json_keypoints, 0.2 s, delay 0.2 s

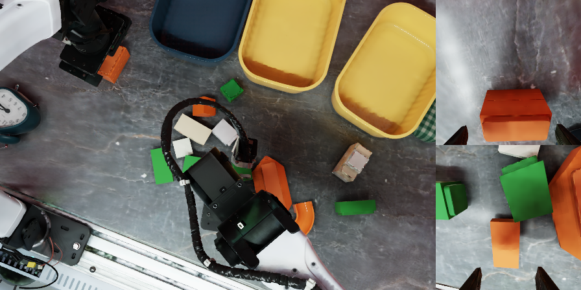R 161 -11 55, 5 10 -99, 22 -97 -8, 48. L 329 292 55, 2 0 -100, 100 -9 2, 81. Camera 154 22 743, 14 4 -99, 36 -93 2
{"right": {"points": [155.7, -22.9, 174.4, 154.2, 21.6, 57.9, 168.7, -44.3, 52.3]}, "left": {"points": [326.3, 291.9, 175.0, 379.3, 287.7, 56.1, 278.5, 296.7, 53.9]}}

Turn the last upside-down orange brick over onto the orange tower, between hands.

{"right": {"points": [157.3, -18.8, 181.9, 157.9, 29.0, 66.7, 172.5, -37.0, 59.5]}, "left": {"points": [281.3, 280.9, 242.2, 379.6, 235.8, 169.1, 291.4, 242.9, 117.8]}}
